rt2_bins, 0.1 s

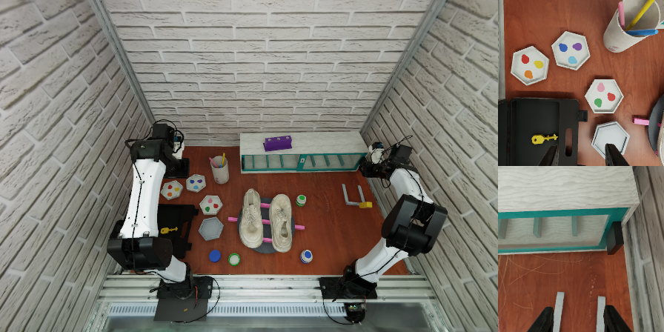R 450 -467 160, 68 1 -73, 0 -100 -1, 39. L 331 318 280, 40 0 -92, 1 -100 0, 38. Camera -117 65 879, 63 0 -78, 0 -100 0

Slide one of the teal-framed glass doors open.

0 135 120 122 128 123 128 146 128 128 128 128 128 128 145
